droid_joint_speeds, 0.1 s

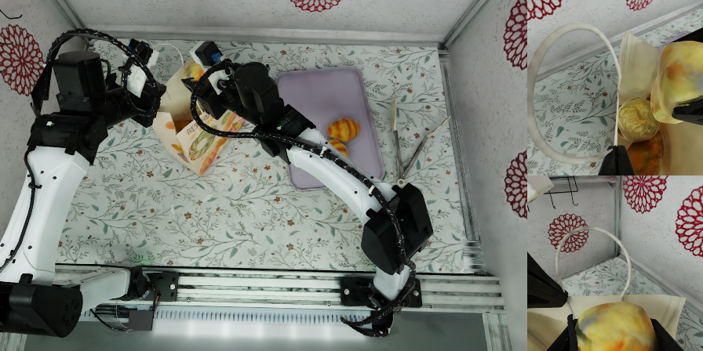R joints 42 116 97 4 -11 -1, 426 139 291, 57 79 -22, 81 -59 0, 51. L joints -3 82 76 -35 21 18, 401 221 275, 69 -41 -60, -53 -85 -2, 2. Camera 35 1 874, 29 0 -96, 2 -100 1

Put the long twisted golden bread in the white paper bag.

[0.01, 0.01, 0.02, -0.02, 0.04, 0.00, 0.50, 0.00, 0.00, 0.00, 0.00, 0.00, -0.02, 1.00]
